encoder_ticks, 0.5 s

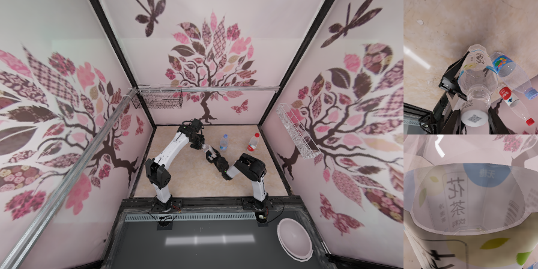R joints 47 117 37 74 21 -26, 364 0 101, 89 44 -9, 43 -78 46, 60. L joints -31 103 106 -72 14 -96, 326 61 230, 20 -38 -90, 85 -39 35, 29. Camera -126 63 894, 64 0 -77, -1 -100 -1
2588,3382,2474,2895,2282,1754,60,1691,3215,3251,1232,2207,957,29

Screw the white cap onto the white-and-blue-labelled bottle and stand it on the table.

2584,3382,2472,2902,2276,1754,49,1683,3217,3201,1297,2192,1237,24
